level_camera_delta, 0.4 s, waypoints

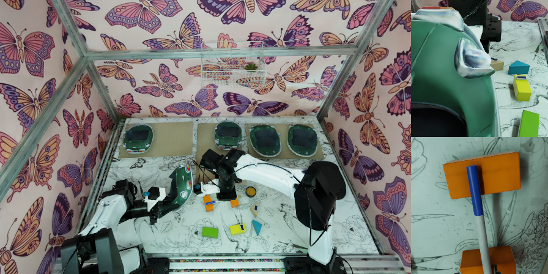R 54 795 352, -6 100 -1, -10 0 100, 24. L -118 722 293, 96 19 22, 22 0 -98, 19. Camera 883, -1 77 63, 100 2 0

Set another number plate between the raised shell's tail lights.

R524501459497562492501 L500500500500500500481
